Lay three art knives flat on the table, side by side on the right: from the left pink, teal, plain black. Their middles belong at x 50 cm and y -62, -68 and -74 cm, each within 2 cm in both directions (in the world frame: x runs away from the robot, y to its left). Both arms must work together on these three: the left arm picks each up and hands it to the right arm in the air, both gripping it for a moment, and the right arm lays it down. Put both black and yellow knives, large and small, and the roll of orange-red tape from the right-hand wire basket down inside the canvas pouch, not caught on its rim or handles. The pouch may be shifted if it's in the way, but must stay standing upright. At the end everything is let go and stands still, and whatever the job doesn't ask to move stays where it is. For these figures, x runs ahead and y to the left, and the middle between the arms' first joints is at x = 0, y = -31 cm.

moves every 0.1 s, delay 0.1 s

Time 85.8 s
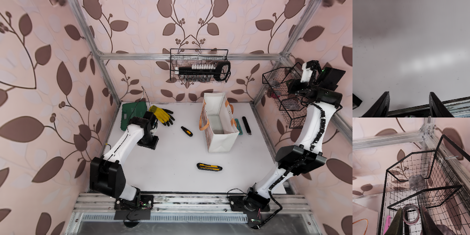C552 R645617401506539592599506491021 L462691347504600506596498472053

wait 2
R502508502498502503500
R504516505496504506500
R506524507493506510500
R508531508491508512500
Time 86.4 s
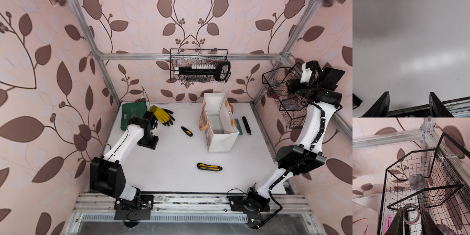C552 R645619401505540591599508491021 L462691347504600506596498472053

R508533508490509513500
R507532507490509512500
R506529506491509511500
R505527505491508509500
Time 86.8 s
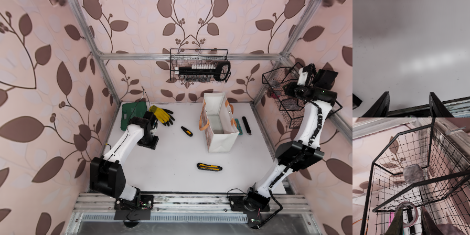C552 R648629404506549587597518483021 L462691347504600506596498472053

R503521503493507507500
R501518503494505505500
R499515503495504503500
R498514504495503502500
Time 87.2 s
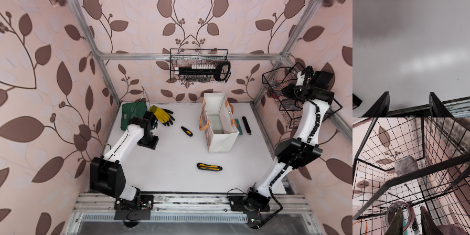C552 R650635405506555583595523477021 L462691347504600506596498472053

R498513504496502501500
R497512504496502501500
R497512504496502501500
R497514504495502501500
